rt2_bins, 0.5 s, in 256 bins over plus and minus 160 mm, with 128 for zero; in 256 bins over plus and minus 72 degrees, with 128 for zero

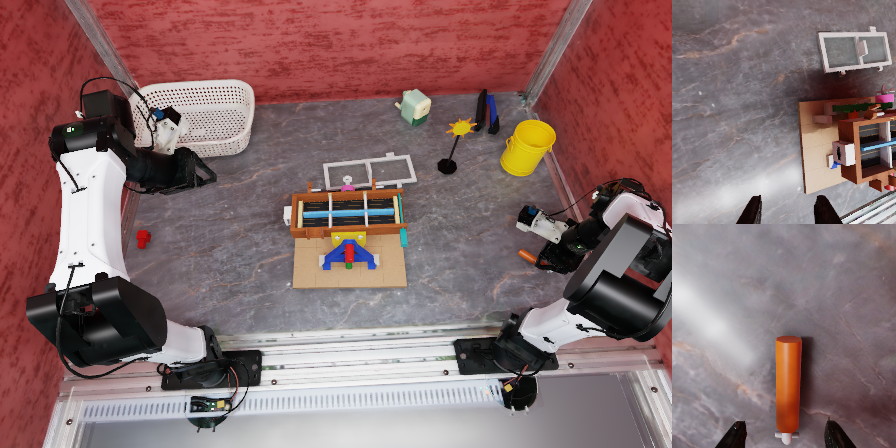R 195 -432 45, 12 12 -99, 73 -68 0, 42. L 310 282 246, 37 -45 -82, -13 -89 43, 30. Camera -133 34 831, 49 0 -87, -5 -100 -2

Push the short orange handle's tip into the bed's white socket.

0 129 129 117 128 128 128 131 128 128 127 128 128 128 169
